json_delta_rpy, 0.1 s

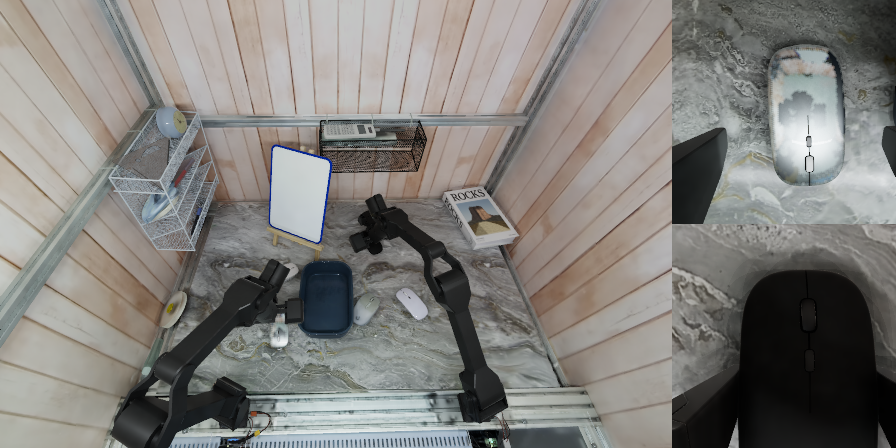R 534 -87 20, 37 18 -91, 43 -90 0, 52. L 214 223 98, 21 1 -98, 5 -100 0, 72. Camera -111 50 901, 64 -1 -77, -2 -100 0

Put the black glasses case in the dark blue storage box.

{"right": {"position": {"x": -2.1, "y": 0.3, "z": 6.3}, "rotation": {"roll": -0.1, "pitch": 0.1, "yaw": 0.4}, "grip": 0.53}, "left": {"position": {"x": -1.6, "y": -0.5, "z": -0.7}, "rotation": {"roll": 0.2, "pitch": 0.1, "yaw": 0.1}, "grip": 0.85}}
